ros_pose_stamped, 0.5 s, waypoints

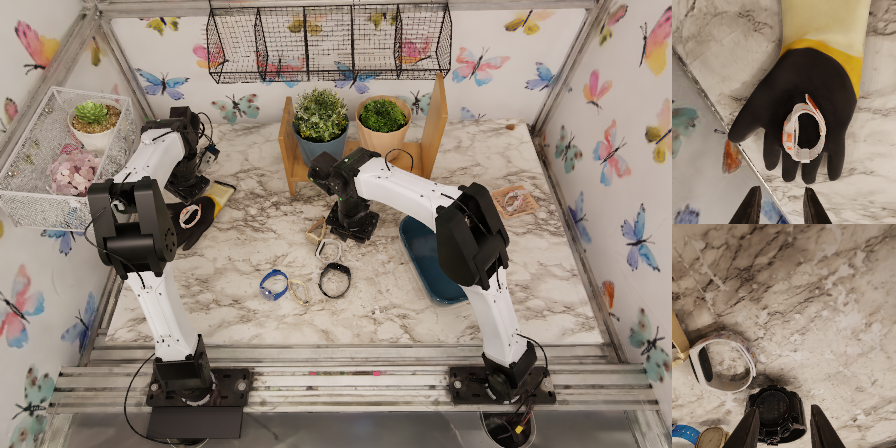R 301 -15 94, 2 -2 -100, -41 -91 1, 30. L 410 387 122, 12 34 -93, -45 -82 -35, 25. Camera -178 9 883, 55 2 -83, 0 -100 -2
right_pose: {position: {x: 0.3008, y: -0.0146, z: 0.0938}, orientation: {x: 0.978, y: -0.209, z: 0.010, w: 0.008}}
right_gripper: {position: 0.0299}
left_pose: {position: {x: 0.4096, y: 0.3874, z: 0.1225}, orientation: {x: -0.954, y: 0.240, z: -0.017, w: 0.181}}
left_gripper: {position: 0.0251}

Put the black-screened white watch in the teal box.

right_pose: {position: {x: 0.3031, y: 0.0178, z: 0.0939}, orientation: {x: 0.978, y: -0.209, z: 0.003, w: -0.001}}
right_gripper: {position: 0.0306}
left_pose: {position: {x: 0.4095, y: 0.3874, z: 0.1224}, orientation: {x: -0.954, y: 0.240, z: -0.016, w: 0.180}}
left_gripper: {position: 0.0256}
